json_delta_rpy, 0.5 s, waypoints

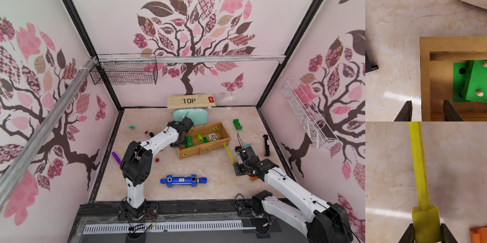R 194 -246 63, 38 5 -92, 15 -99 0, 30. L 353 101 101, 34 9 -94, 26 -97 0, 34. Camera -128 71 888, 64 -1 -77, -2 -100 -1

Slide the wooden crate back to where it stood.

{"right": {"position": {"x": -0.1, "y": -0.1, "z": -0.3}, "rotation": {"roll": -0.1, "pitch": 0.1, "yaw": 0.0}, "grip": 0.26}, "left": {"position": {"x": -1.2, "y": -0.5, "z": -2.1}, "rotation": {"roll": -0.3, "pitch": 0.5, "yaw": 0.0}, "grip": 0.00}}
